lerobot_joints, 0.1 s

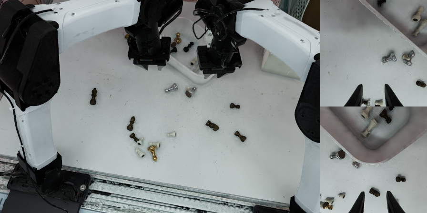R joints 36 117 102 -70 0 20, 335 -62 115, 8 4 -100, 26 -97 -2, 32. L joints -32 108 90 -63 0 -34, 334 98 118, 12 -8 -99, 5 -99 9, 34. Camera -121 3 717, 48 8 -87, 17 -98 1
{"right_j1.pos": 35.7, "right_j2.pos": 117.2, "right_j3.pos": 101.8, "right_j4.pos": -69.9, "right_j5.pos": -0.1, "right_j6.pos": 20.4, "right_grip.pos": 35, "left_j1.pos": -31.8, "left_j2.pos": 108.5, "left_j3.pos": 90.0, "left_j4.pos": -62.6, "left_j5.pos": 0.2, "left_j6.pos": -34.2, "left_grip.pos": 38}

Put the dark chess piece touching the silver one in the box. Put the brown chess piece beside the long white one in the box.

{"right_j1.pos": 37.6, "right_j2.pos": 113.8, "right_j3.pos": 94.2, "right_j4.pos": -65.8, "right_j5.pos": 0.2, "right_j6.pos": 9.6, "right_grip.pos": 36, "left_j1.pos": -34.2, "left_j2.pos": 102.9, "left_j3.pos": 80.0, "left_j4.pos": -59.6, "left_j5.pos": -1.2, "left_j6.pos": -50.5, "left_grip.pos": 39}
